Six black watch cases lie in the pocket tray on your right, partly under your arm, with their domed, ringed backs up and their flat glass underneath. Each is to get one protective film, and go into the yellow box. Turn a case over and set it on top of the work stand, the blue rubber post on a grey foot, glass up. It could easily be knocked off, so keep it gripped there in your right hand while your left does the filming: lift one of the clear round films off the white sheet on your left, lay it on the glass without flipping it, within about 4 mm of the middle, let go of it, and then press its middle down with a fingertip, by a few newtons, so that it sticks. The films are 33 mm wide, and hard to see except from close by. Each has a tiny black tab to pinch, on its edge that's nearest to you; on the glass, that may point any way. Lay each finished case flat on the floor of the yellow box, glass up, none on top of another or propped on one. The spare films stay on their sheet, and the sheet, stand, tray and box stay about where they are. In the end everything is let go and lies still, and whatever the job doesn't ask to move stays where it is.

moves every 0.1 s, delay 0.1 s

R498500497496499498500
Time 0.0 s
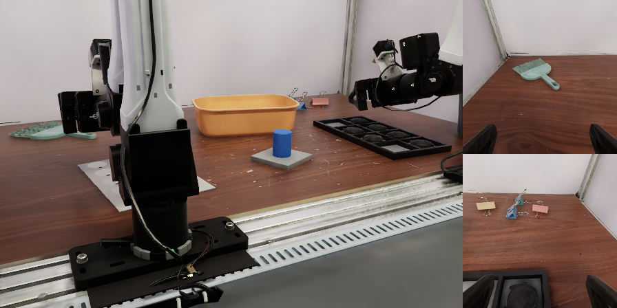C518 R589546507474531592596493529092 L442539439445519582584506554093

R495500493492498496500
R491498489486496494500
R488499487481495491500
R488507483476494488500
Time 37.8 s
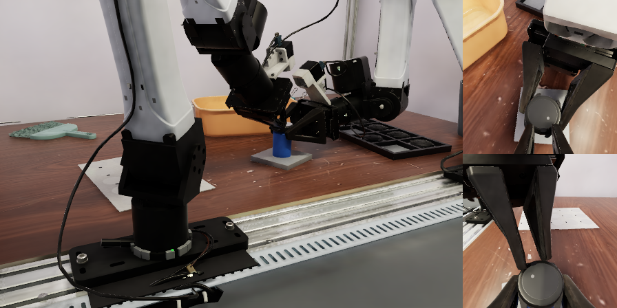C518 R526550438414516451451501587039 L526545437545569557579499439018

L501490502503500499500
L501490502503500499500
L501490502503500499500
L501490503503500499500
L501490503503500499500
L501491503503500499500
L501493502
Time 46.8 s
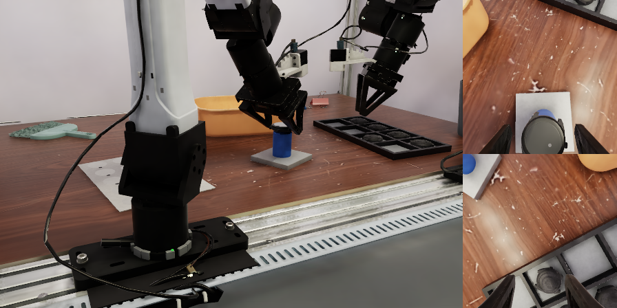C518 R573547466463593499517508598049 L529548441539582542573500432063

R522513500498513477500 L497501496497501501500
R517515499499511480500 L497501496497501501500
R512509499499509486500 L497501496497501501500
R509506500500508490500 L498501497
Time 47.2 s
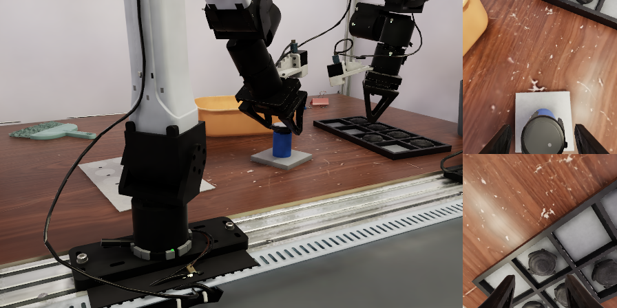C518 R578551467484599502528503596049 L529548441539582542573500432063

R506505499500507492500 L498501497
R504506498499505493500 L499501498
R503508498499505493500
R503508499499505493500
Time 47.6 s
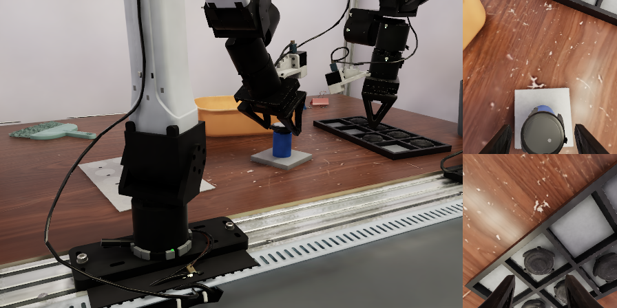C518 R579553467492600503533500594049 L529548440539583540572499431063

R502506499500504494500
R502503498500503496500
R502500498500502498500
R502500498
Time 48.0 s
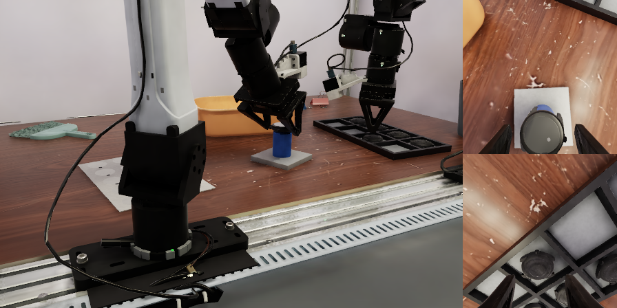C518 R579555467496600504535498594049 L529548440539583539572499431063

R502500497
R503500496
R503500496
R502500496
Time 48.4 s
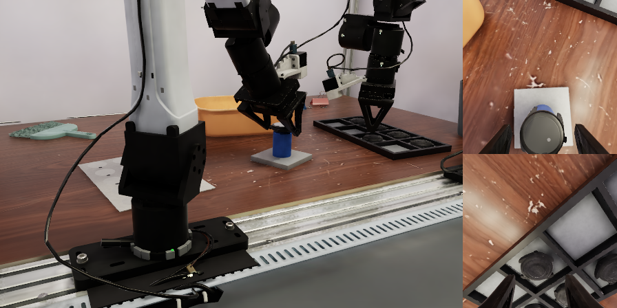C518 R579555468496600504536497593049 L529548440539583539572499431063

R502500497
R501500497
R501500498
hold
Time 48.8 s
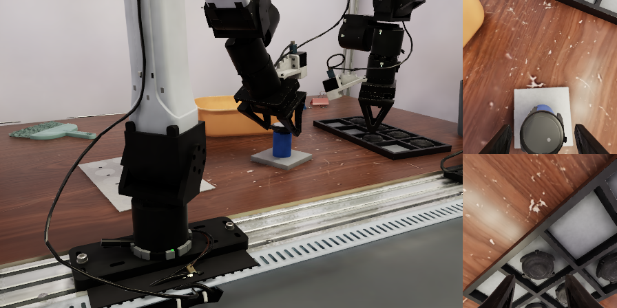C518 R580555467496600504536498593049 L529548440539583539572499431063

hold
hold
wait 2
L500499501501500500494
L500499501501500500494
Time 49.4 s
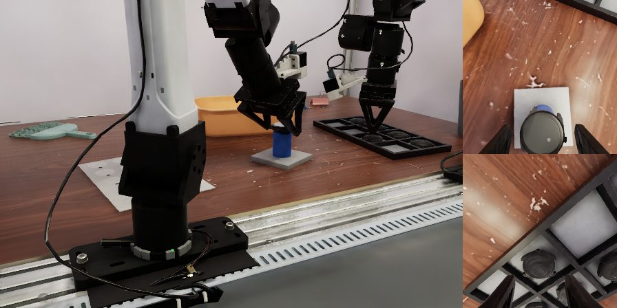C518 R580556467497600503536498593049 L529548440539583539572499431062

L500500500501500500488
L500500500500500500488
L500500499500500500488
L500500499500500500488
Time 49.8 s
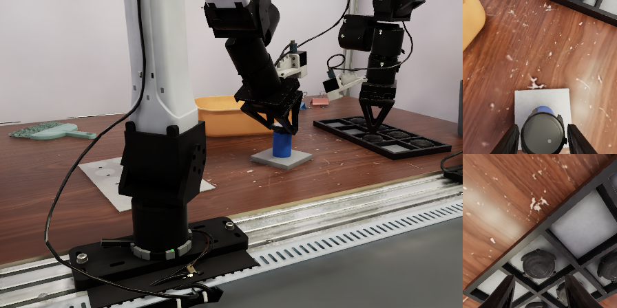C518 R580556467497600503536498593049 L529548440539583540572499431047

L500501499500500500488
L500501499500500500488
L500501499500500500488
L500501499500500500494
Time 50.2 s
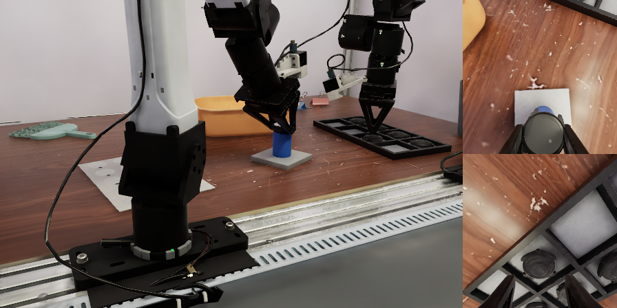C518 R580556467497600503536498593049 L529548440539583540572499431038

L500501499500500500494
R500504501500501500500 L500493500502500499494
R500508500 L500486500504500498504
R501512500 L501474505508501497500
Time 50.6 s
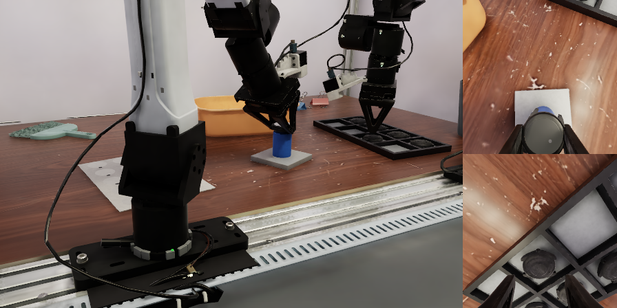C518 R580556467497600503537498593049 L529548440539583540572499431038

R501515500499502500500 L501463510511501496500
R499511501 L502469524510504497500
R498507503 L504477538508506498500
R498504503 L505486544505507499500
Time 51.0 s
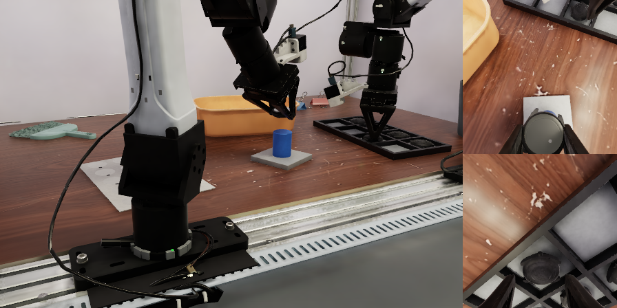C518 R581559466498600502537499593049 L529540444542578547572503430038

R499503502 L506497544502508500500
R500503501 L506500541501509500500
R500503501 L507499540501510500500
R500503501 L506499540501510501500
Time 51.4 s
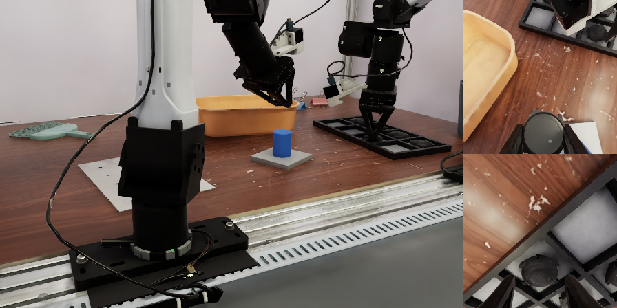C518 R580559467497600503538498593049 L530539460544576547568506427038

R500502500 L506500539500510501500
R500501500 L506502537500510501500
L505503537499510501500
L505504536498510501500
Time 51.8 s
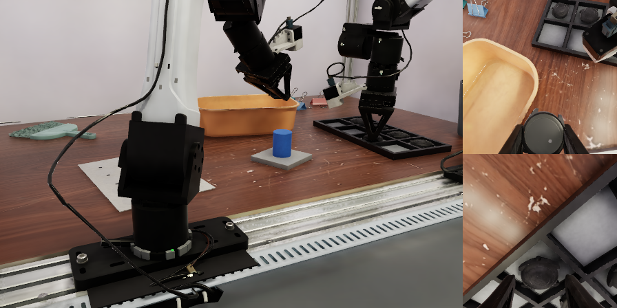C518 R580559467497600503538498593049 L531539475547576546562508422038

L505504536498510501500
L505505533498510501500
L504507528497509501500
L503508522496508501500
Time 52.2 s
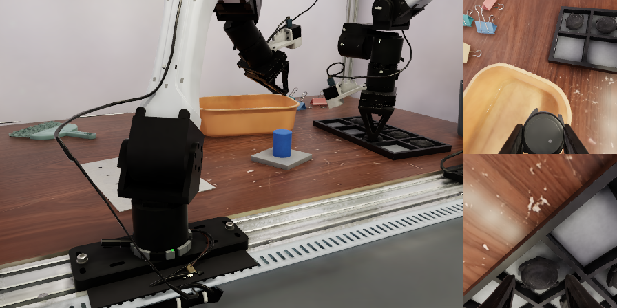C518 R580559467497600503538498593049 L532539490549575544556511418038

L503508516496507501500
L502508508495506501500
L502507505495505500500
L502507504496505500500
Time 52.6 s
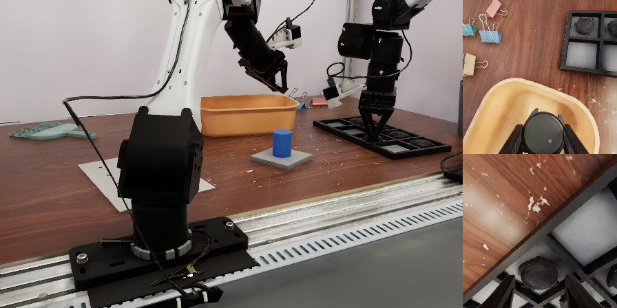C518 R580559467497600503538498593049 L533539498550576542552512416038

L501507504496504500500
L501508504496503500500
L500508504496503499500
L501508503496503499500
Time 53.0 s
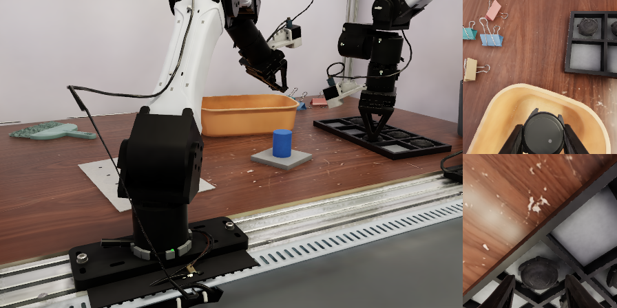C518 R580559467497600503538498593049 L534539501551576541550513414038

L500508503496503499500
L501507501496503500500
L501507498496503500500
L501507496496502499500
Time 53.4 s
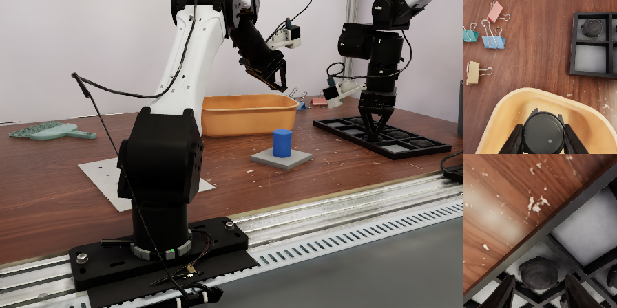C518 R580559467497600503538498593049 L534539504551576540549513414038

L501507495496502499500
L501507496496502499500
L500507496496501499500
L501506496497501499500
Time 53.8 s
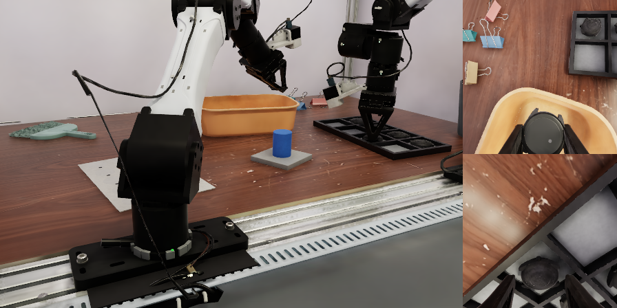C518 R580559467497600503538498593049 L534540503551576539548512413038

L500506496497501499500
L500505497
L500505498
L500503499
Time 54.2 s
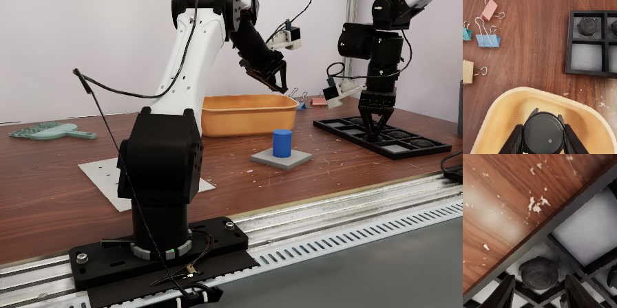C518 R580559467497600503538498593049 L534541503552577537548510413038

hold
L500497501
L500497501
L500497501
L500497501
L500497501
L500497501
L500497501
L500497501
L500497501
L500498501
L500498501
hold
L500498501
hold
R501502499500500499500 L500509502499501501500
